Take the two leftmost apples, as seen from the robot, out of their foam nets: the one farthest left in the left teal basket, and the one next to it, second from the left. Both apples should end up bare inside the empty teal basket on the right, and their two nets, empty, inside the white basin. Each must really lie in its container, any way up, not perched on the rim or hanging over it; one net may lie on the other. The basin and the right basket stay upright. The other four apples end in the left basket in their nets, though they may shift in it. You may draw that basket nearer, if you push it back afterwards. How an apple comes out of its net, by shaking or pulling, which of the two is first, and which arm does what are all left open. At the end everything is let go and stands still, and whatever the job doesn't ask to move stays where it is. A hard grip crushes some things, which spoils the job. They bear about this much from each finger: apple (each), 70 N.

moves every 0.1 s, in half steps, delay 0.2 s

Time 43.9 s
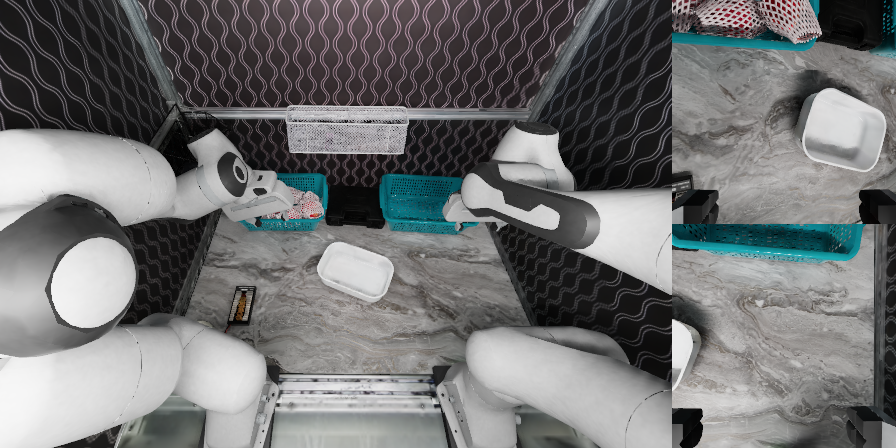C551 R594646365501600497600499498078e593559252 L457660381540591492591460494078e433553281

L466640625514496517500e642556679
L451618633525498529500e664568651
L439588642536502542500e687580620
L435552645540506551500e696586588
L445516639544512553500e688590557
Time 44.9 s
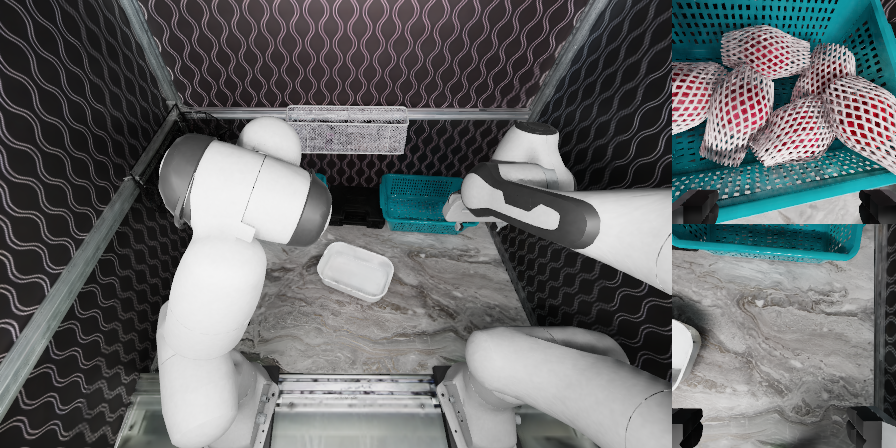C551 R594646365501600497600499498078e593559252 L447682421518596522598485485078e474569319

L488496518508502514500
L488500509506502510500
L490502506505502507500
L493500505504500505500
L494502503
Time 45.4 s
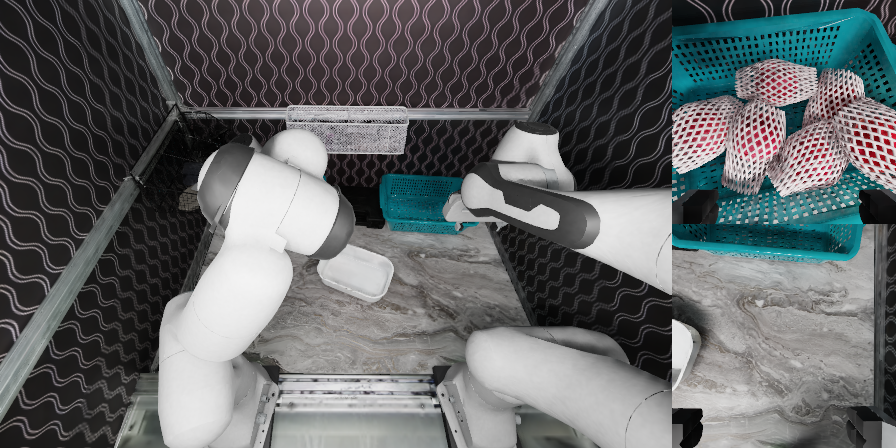C551 R594646365501600497600499498078e593559252 L446679427510596528598496481078e483574319

L495502502
hold
hold
hold
hold
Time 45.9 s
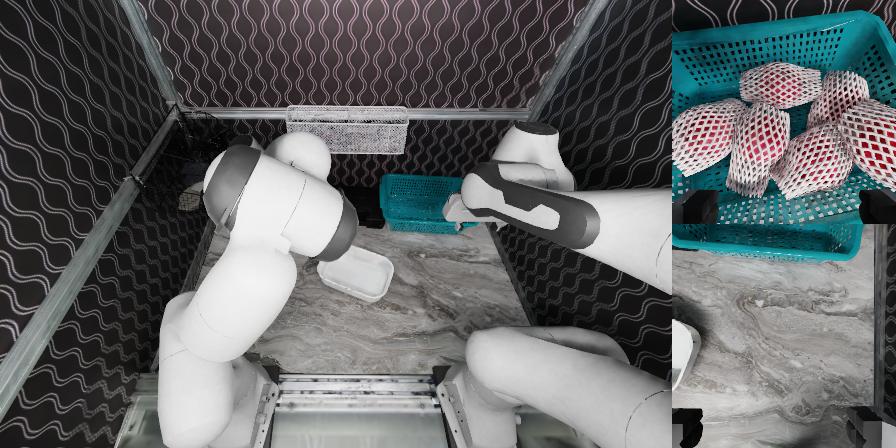C551 R594646365501600497600499498078e593559252 L446679427508595529598498481078e484575319

hold
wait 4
L497522514493506501500
L493544530487510502500
L492574553479518505500
L489598571470524509500
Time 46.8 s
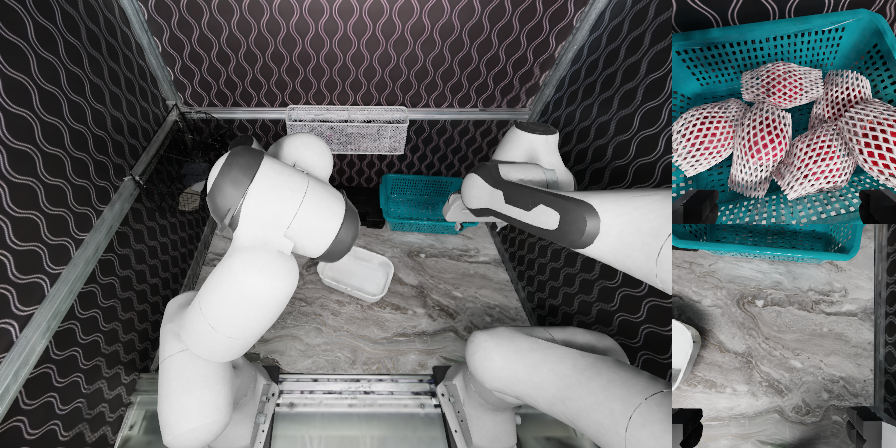C551 R594646365501600497600499498078e593559252 L445680428507595529598498480078e485577321

L493602580465528510500
L498598583463530514500
L498584579464532508500
L498570572465532501500
L492558561468528496500
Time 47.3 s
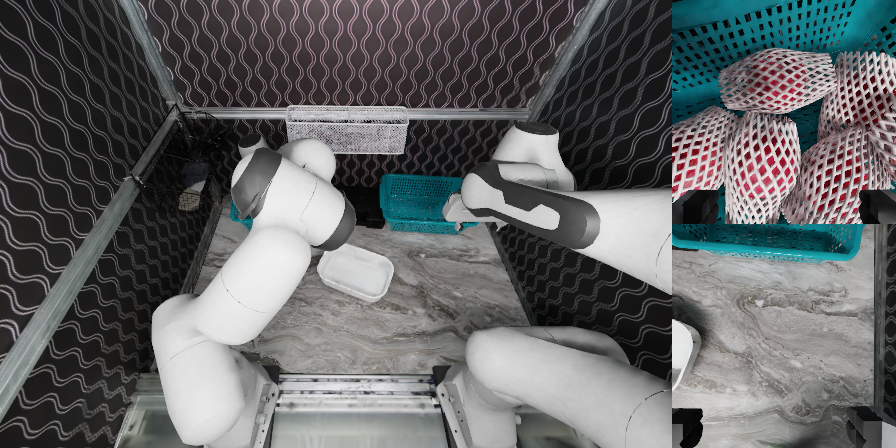C551 R594646365501600497600499498078e593559252 L445694438508599514594497466078e485589335

L486548556472526494500
L487546545476522494500
L490548535480518496500
L496550520485514499500
L499552511488508500500
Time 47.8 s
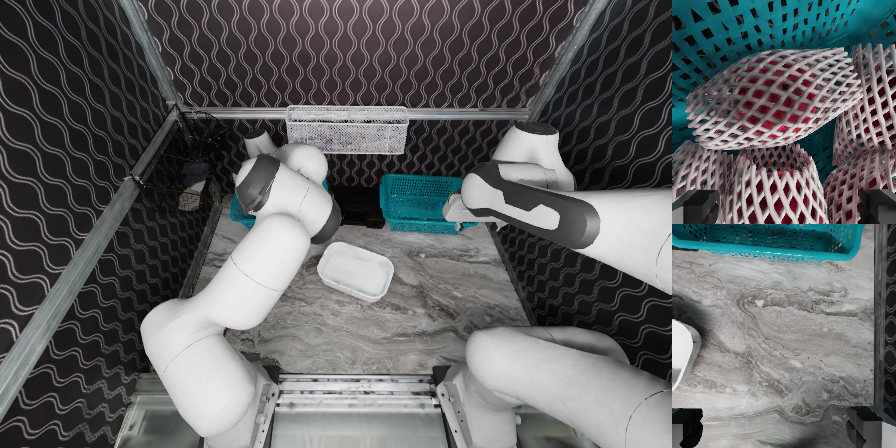C551 R594646365501600497600499498078e593559252 L445704448512599498588488453078e479602347

L501550503490506501500
L502546501493504501500
L501530503495502502500
L497516505
L496506507
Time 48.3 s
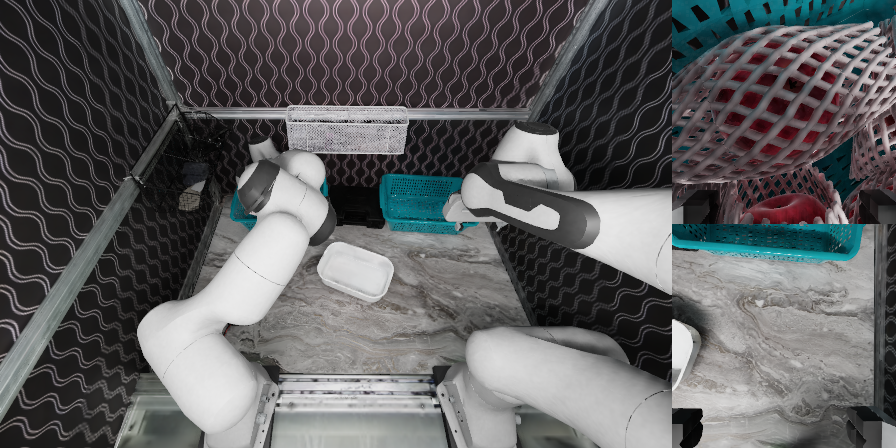C551 R594646365501600497600499498078e593559252 L446713449512599493585486450078e477609351

L495502509
L495502509
L494502506
L496502503
hold
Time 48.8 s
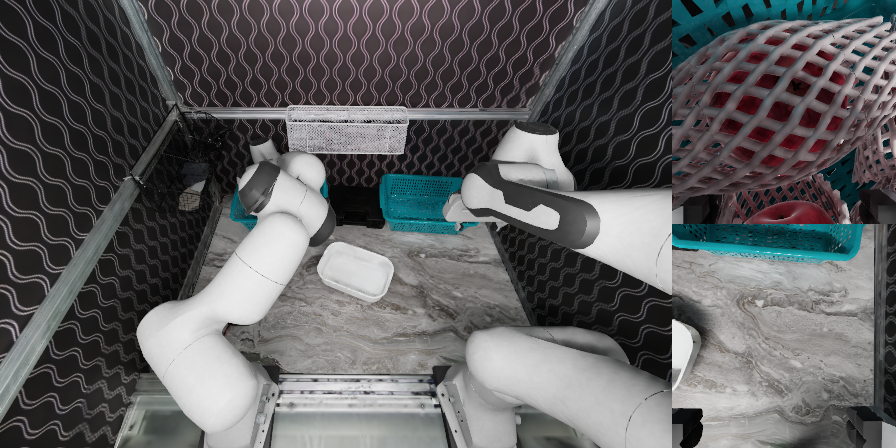C551 R594646365501600497600499498079e593559252 L445714449512599493585486449078e477610352

hold
hold
L502498496
hold
hold
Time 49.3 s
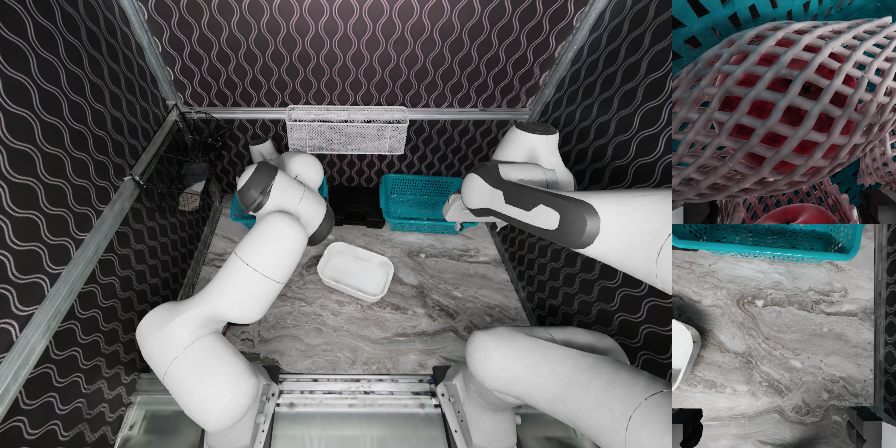C551 R594646365501600498600499498078e593559252 L445714450512599492585486449078e476611353

hold
hold
hold
L498500499500500500495
L500498500500500500495
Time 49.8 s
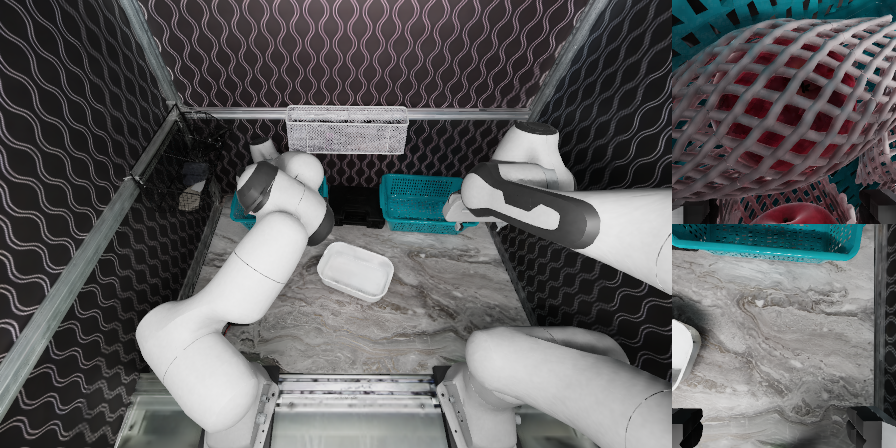C551 R594646365501600498600499498078e593559252 L445714449512599492585486450078e476611353

L498498499500500500491
L498498499500500500491
L500498500501500498495
L500498500501500498491
L500498500501500498491
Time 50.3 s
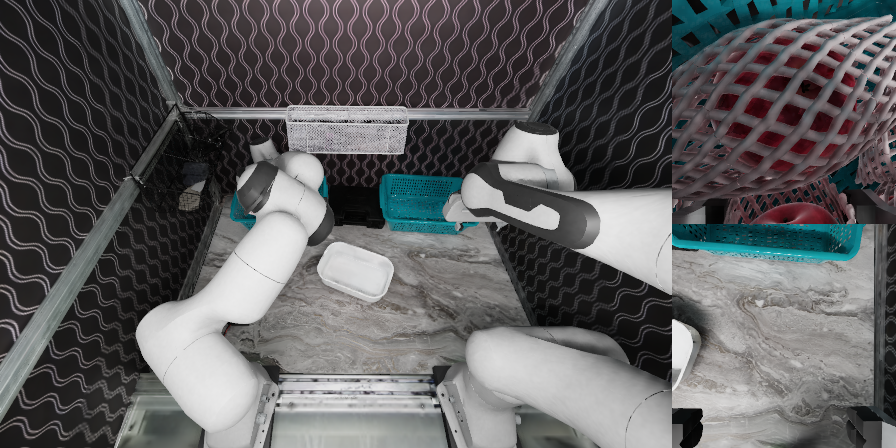C551 R594646365501600498600499498078e593559252 L445714449512599492585486450058e476611353

L500500500501500498495
L500500500501500498491
L500498500501500498491
L501500498501500498491
L501500498500500500491
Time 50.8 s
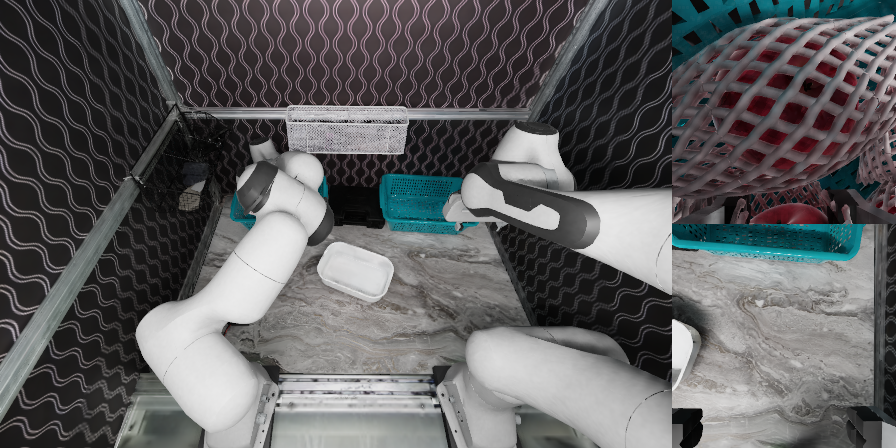C551 R594646365501600498600499498078e593559252 L445714449512599492585486450036e476611353

L503500499500500500491
L503500499500500500491
L503500499500500500495
L501500498500500500495
L501492498512498495495
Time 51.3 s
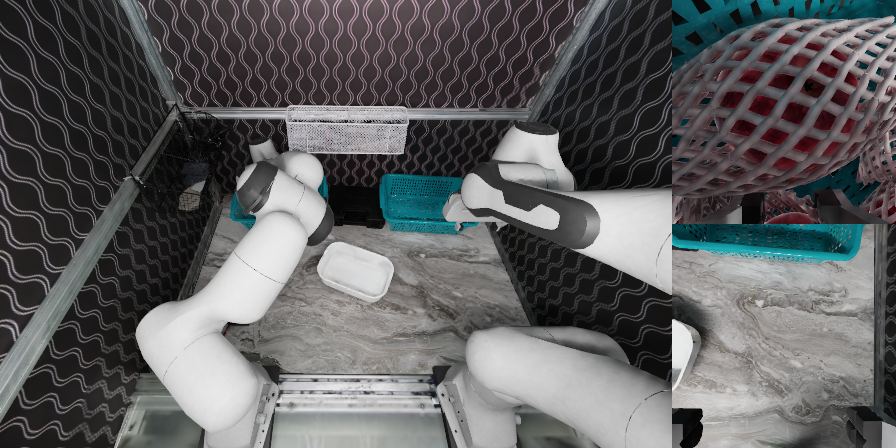C551 R594646365501600498600499498078e593559252 L445714449512599492585486450027e476610353

L501484498524496493505
L499476497537494491500
L498470492543492492500
L497464485546492491500
L497462480548492492500
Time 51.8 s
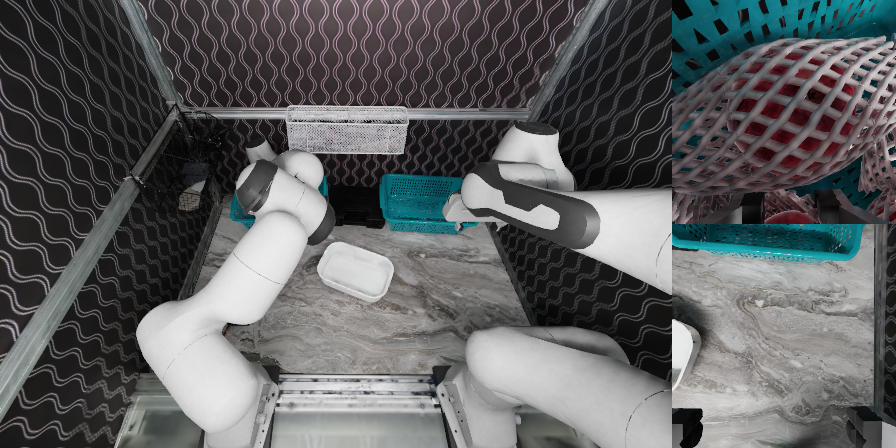C551 R594646365501600498600499498078e593559252 L445713451515599502586488451027e477608351

L496456477547490494500
L495454475546490495500
L495446475545490497500
L495442475545490497500
L495438475539492499500
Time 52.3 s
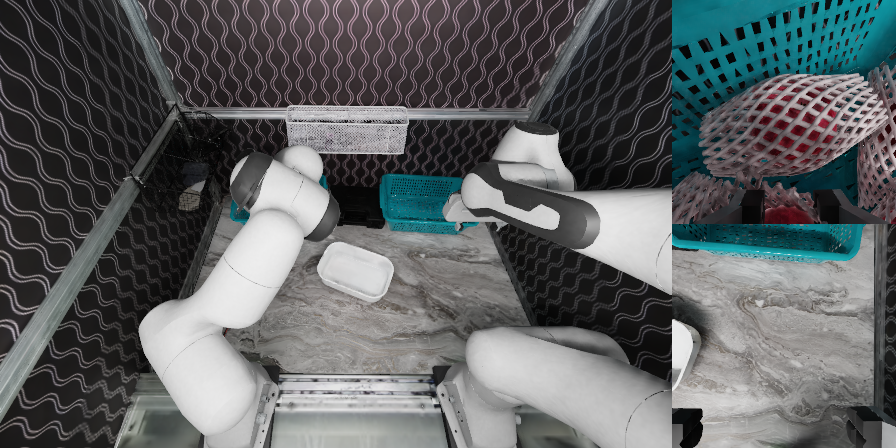C551 R594646365501600498600499498078e593559252 L444707451520593531589496454027e478599346

L495438475534494500500
L495436477528496504500
L496436477524498506500
L496438477519500511500
L495440477515502515500
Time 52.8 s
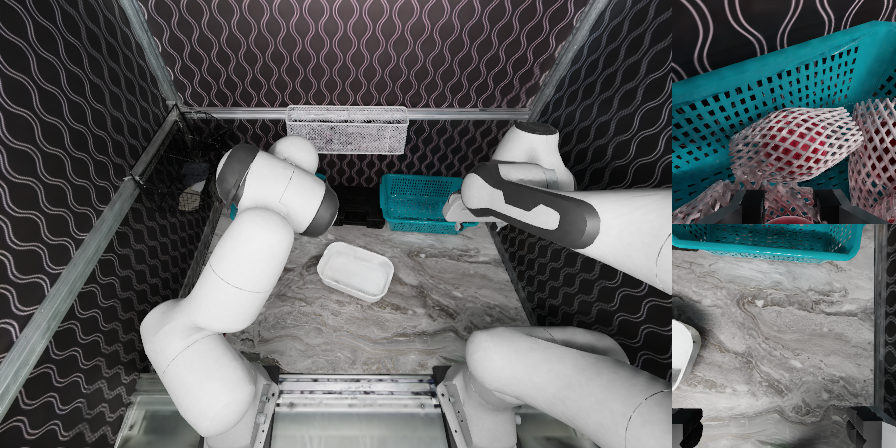C551 R594646365501600498600499498078e593559252 L444698450520583551591504458027e477590341

L493434476507506524500
L490426472502510530500
L487424461488514543500
L486424451479516550500e534462434
L481434439471512550500e545470429
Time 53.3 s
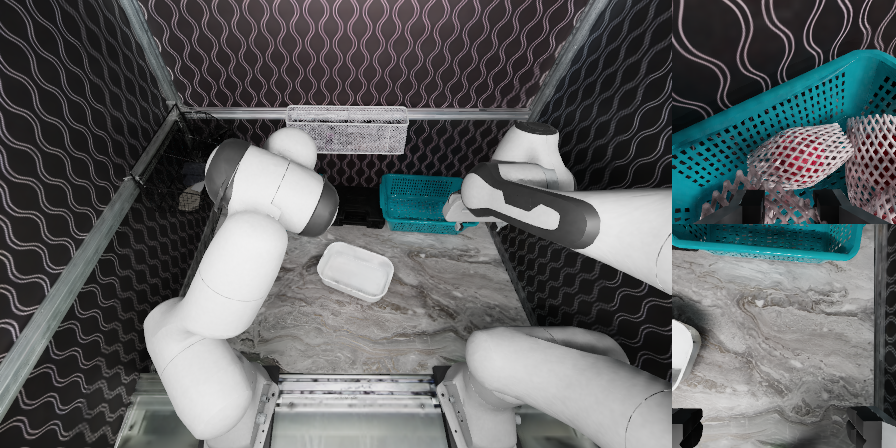C551 R594646365501600498600499498078e593559252 L444686448514582556587516454027e477583335

L477446429467506548500
L482470440475502534500
L486488458485498519500
L488500475493498510500
L488504484496498507500
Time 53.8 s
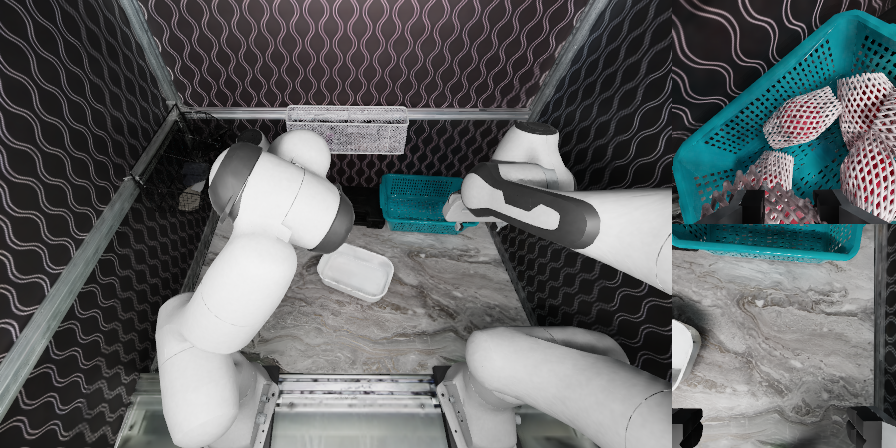C551 R594646365501600498600499498078e593559252 L442675440495591542577530443026e483578325

L490502490497498505500
L490500493497498505500
L494500494
hold
hold
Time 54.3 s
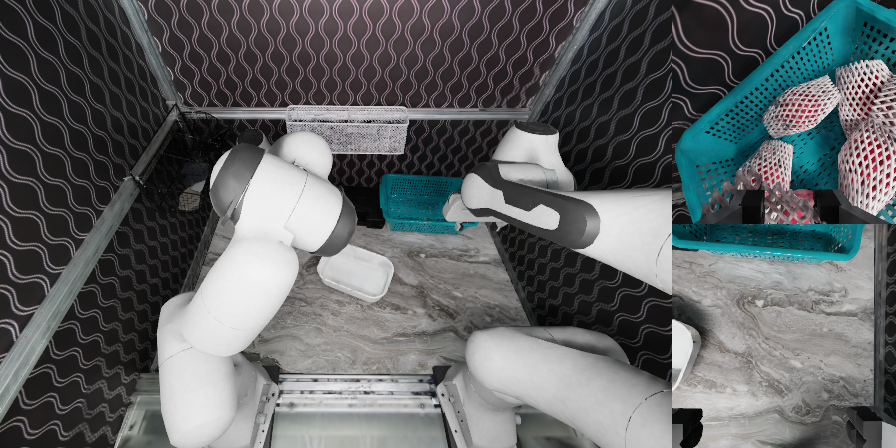C551 R594646365501600498600499498078e593559252 L440675438493592540576531443026e484578323

hold
hold
hold
hold
hold
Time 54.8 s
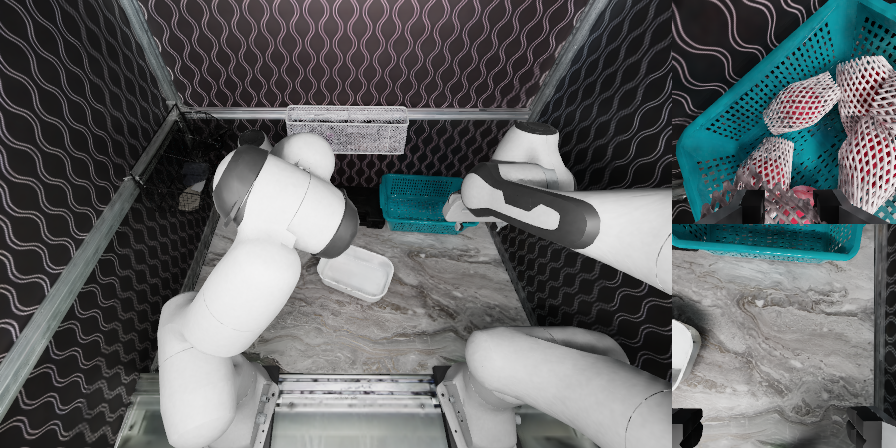C551 R594646365501600498600499498078e593559252 L440675438491592539576531443026e485578323

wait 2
L524486486498498499500
L544474469494496499500
L581462444488494498500
L607458424484492496500
L629472409478488495500
L639488400474486493500
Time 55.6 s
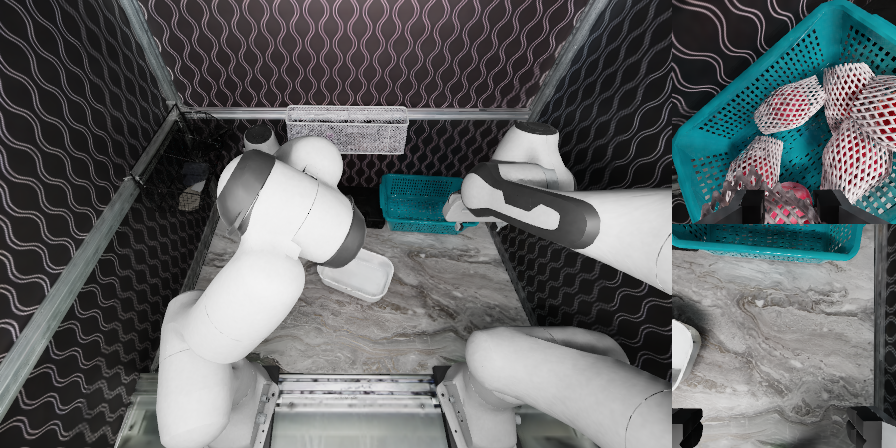C551 R594646365501600498600499498078e593559252 L447671434491593535577529444026e488577317

L638516397472484494500
L632534399472484494500
L629546401471484495500
L627548405470484497500
L628548408470484497500
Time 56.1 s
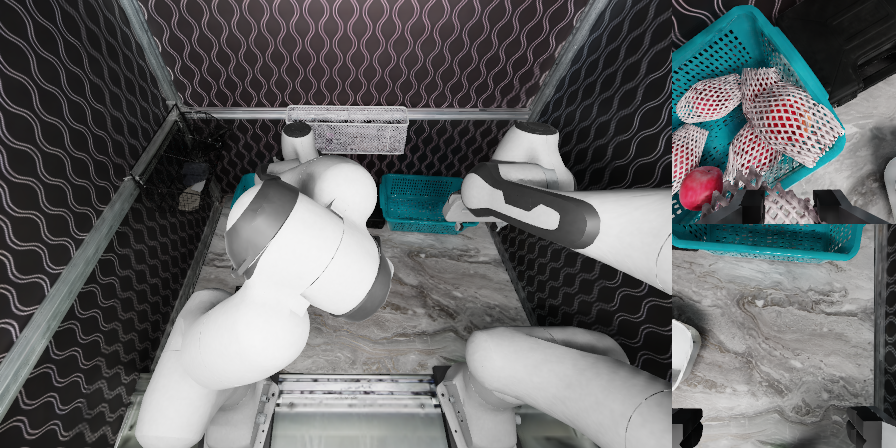C551 R594646365501600498600499498078e593559252 L476670416494598517583515447026e495576299

L633548411471484495500
L637552415469484494500
L641554417470484493500
L644556419471484491500
L648558421469484490500
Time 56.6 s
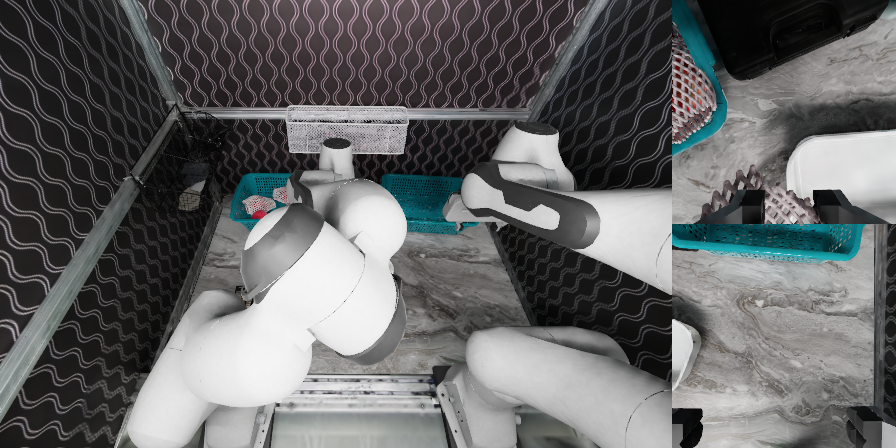C551 R594646365501600498600499498078e593559252 L501679397495600496589502454026e500578290

L643556425472484489500
L636554430473484487500
L613546447479488489500
L593540462482490488500
L561526483488492489500
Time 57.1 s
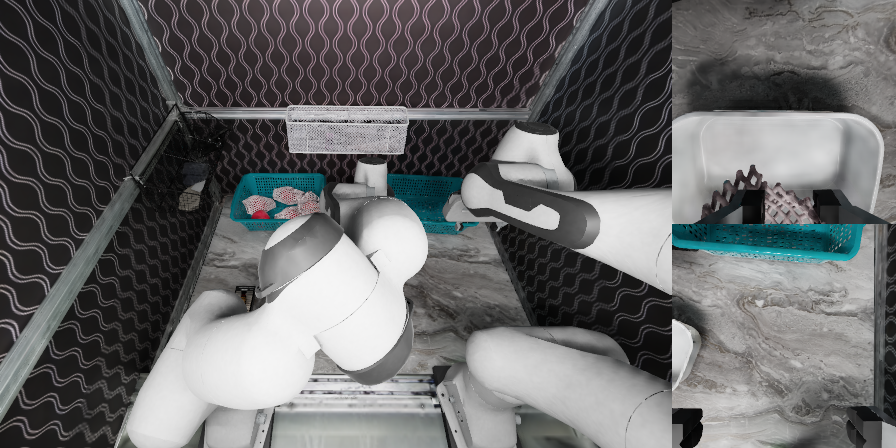C551 R594646365501600498600499498078e593559252 L526689380499597477593493464026e503581288

L539514499492496489500
L524506506496498491500
L520504509496498491500
L521504507499498490500
L522504505499498490500
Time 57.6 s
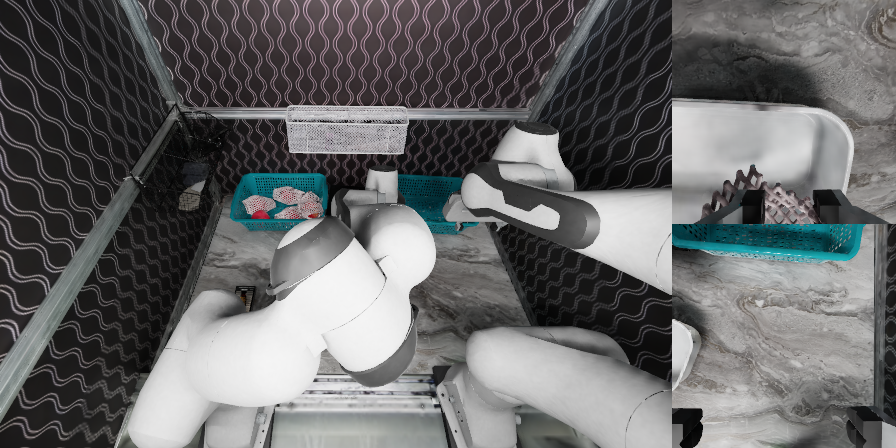C551 R594646365501600498600499498078e593559252 L533692376501596472594490468026e505584289

L519504503499500493500
L512504502
L505502503
hold
hold
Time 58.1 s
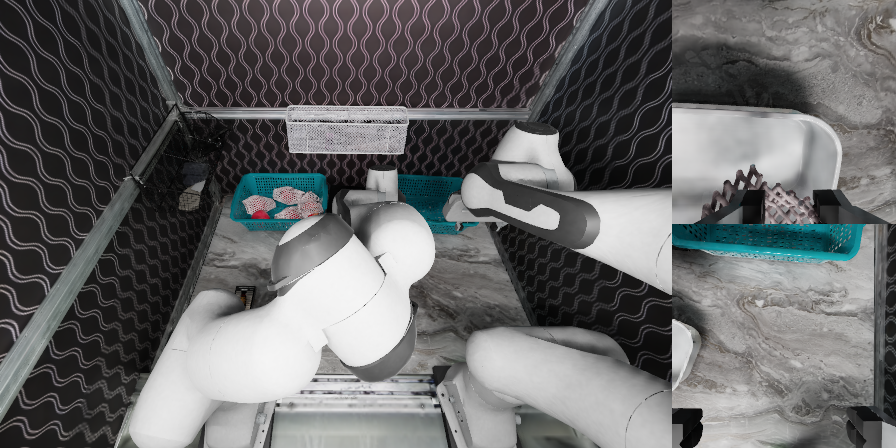C551 R594646365501600498600499498078e593559252 L535692376504596471594487469026e505584290

hold
hold
hold
hold
hold
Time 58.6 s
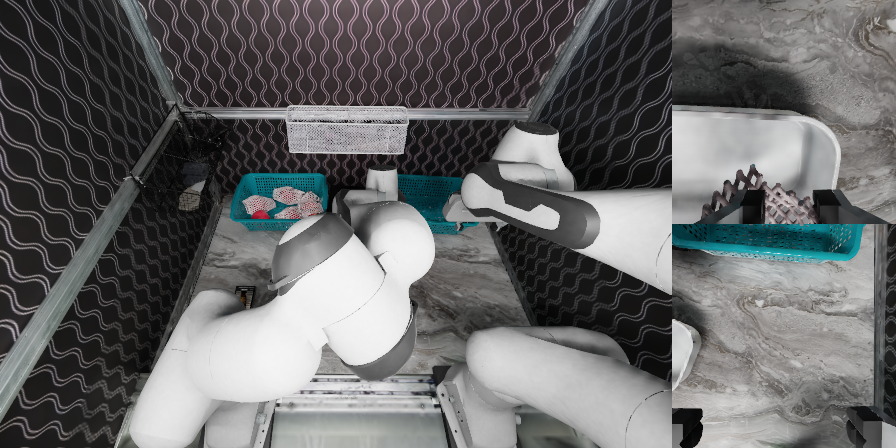C551 R594646365501600498600499498078e593559252 L536693377505596471594486469026e505584291

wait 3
L497530501504504497500
L495560502509508496500
L493584501511508497500
L487596500510508499500
L487588500507504499500
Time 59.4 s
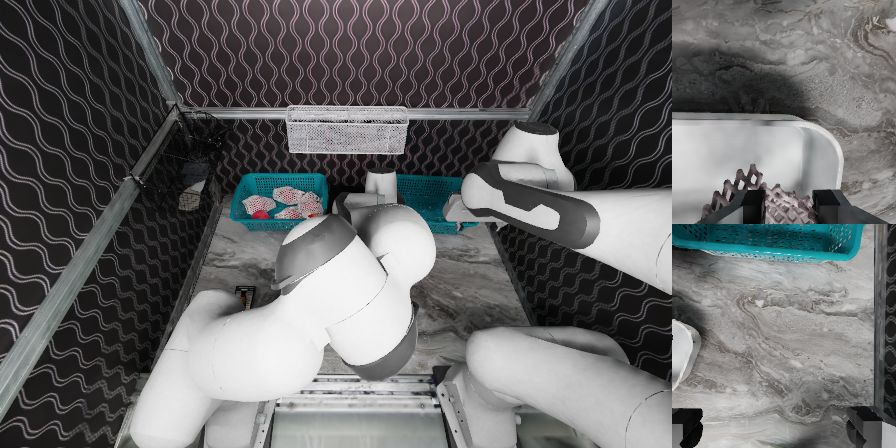C551 R594646365501600498600499498078e593559252 L536696377506596473593485466026e506586291

L490576501506502501500
L494548503
L498524504
L504506505
L507498504
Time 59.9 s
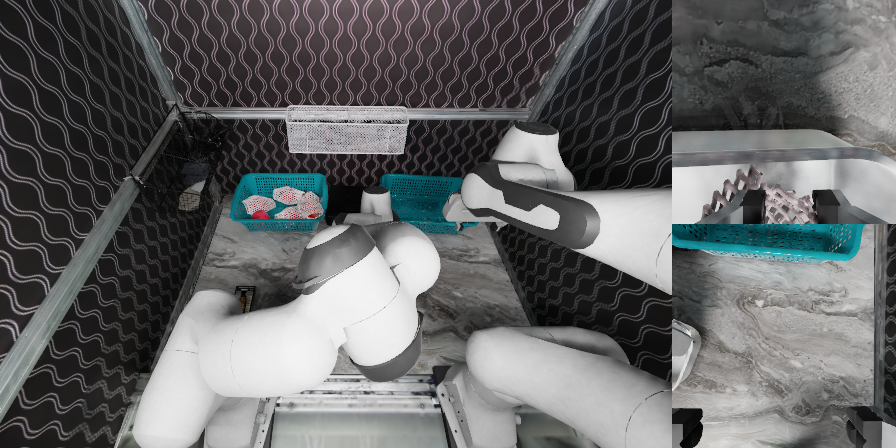C551 R594646365501600498600499498078e593559252 L533711376505597475592486464026e511593293

L508496502
L506498501
L505498498
hold
hold
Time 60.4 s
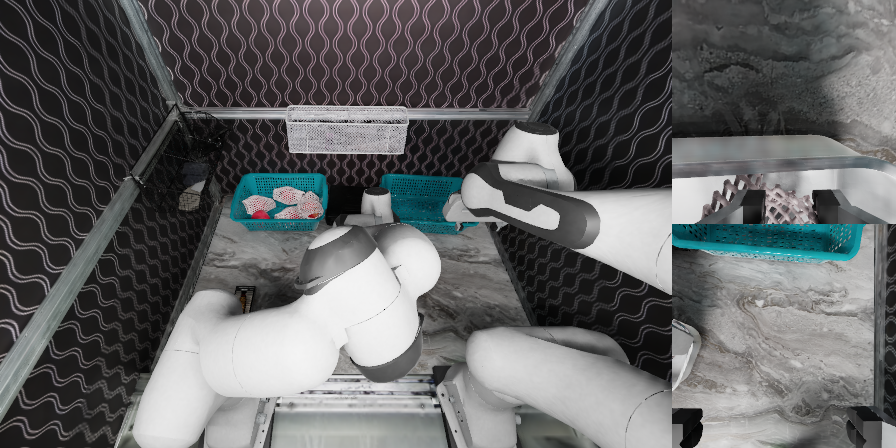C551 R594646365501600498600499498078e593559252 L534712377505597477592487463026e511594293

hold
hold
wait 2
L498498499498500499540
L498500499500500500540
L496500498500500500540
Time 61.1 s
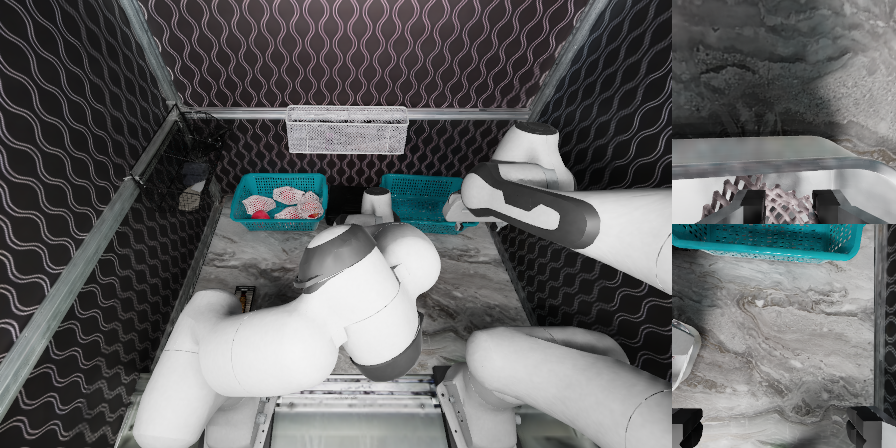C551 R594646365501600498600499498078e593559252 L534711377506597477592486463031e511593293

L496500498500500500520
L496500498500500500507
hold
hold
hold
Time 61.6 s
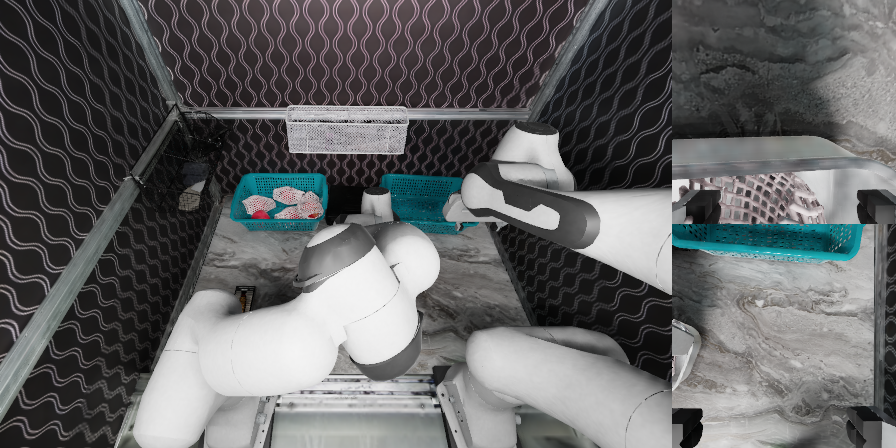C551 R594646365501600498600499498078e593559252 L534711377506597476592485463075e511593293

L497476501
L498454504
L495426509
L490406510
L463408514499494506500
L439418517495486509500
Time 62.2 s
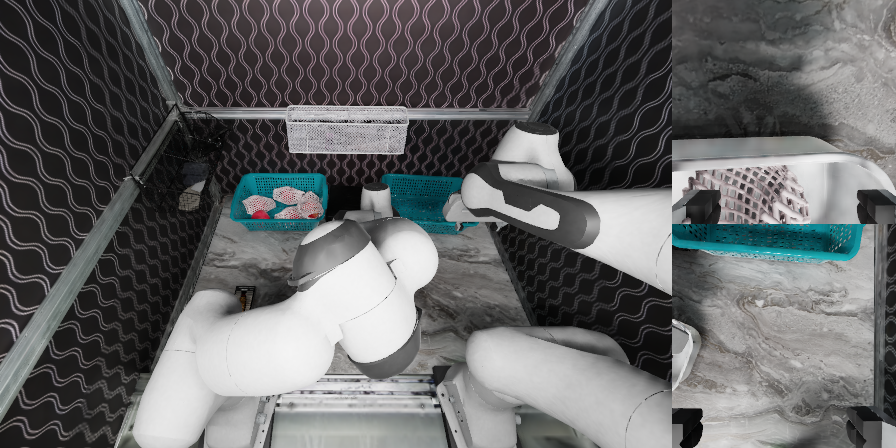C551 R594646365501600498600499498078e593559252 L534706379507597478592485463075e509590293

L401438528495474513500
L373454538494468515500
L351468544495462518500
L341476550495458518500
L337480553495456518500
